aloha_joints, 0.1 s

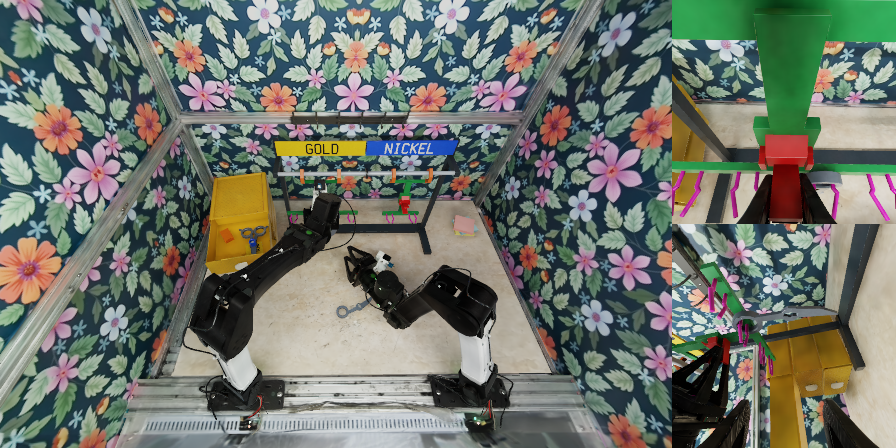R joints 46 115 39 78 13 102, 369 16 137, 84 54 2, -11 19 -98, 52. L joints -33 99 81 -13 -29 -17, 469 102 248, 89 0 -45, 1 -100 0, 16. Camera -117 68 886, 63 -1 -77, -1 -100 0
[-0.575, 1.720, 1.414, -0.221, -0.503, -0.290, 0.18, 0.795, 2.013, 0.681, 1.362, 0.219, 1.783, 0.59]

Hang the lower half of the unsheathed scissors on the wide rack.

[-0.577, 1.723, 1.423, -0.236, -0.495, -0.296, 0.03, 0.767, 1.879, 0.569, 1.285, 0.045, 1.588, 0.59]
